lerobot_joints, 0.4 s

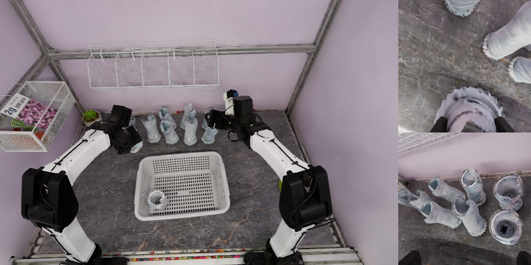R joints 15 98 80 -13 -16 22, 482 -131 249, 73 47 -50, 26 -86 -45, 83. L joints -13 102 84 -44 -6 -48, 436 219 161, 49 -2 -87, 51 -81 30, 39. Camera -116 -50 876, 64 -1 -77, -3 -100 -1
{"right_j1.pos": 14.9, "right_j2.pos": 97.9, "right_j3.pos": 79.7, "right_j4.pos": -12.6, "right_j5.pos": -16.2, "right_j6.pos": 21.5, "right_grip.pos": 93, "left_j1.pos": -13.3, "left_j2.pos": 101.6, "left_j3.pos": 84.5, "left_j4.pos": -43.8, "left_j5.pos": -6.0, "left_j6.pos": -47.8, "left_grip.pos": 44}

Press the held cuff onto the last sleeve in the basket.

{"right_j1.pos": 14.4, "right_j2.pos": 88.9, "right_j3.pos": 67.4, "right_j4.pos": 4.9, "right_j5.pos": -24.0, "right_j6.pos": 31.9, "right_grip.pos": 100, "left_j1.pos": -18.5, "left_j2.pos": 98.2, "left_j3.pos": 90.6, "left_j4.pos": -51.9, "left_j5.pos": 3.5, "left_j6.pos": -61.3, "left_grip.pos": 0}
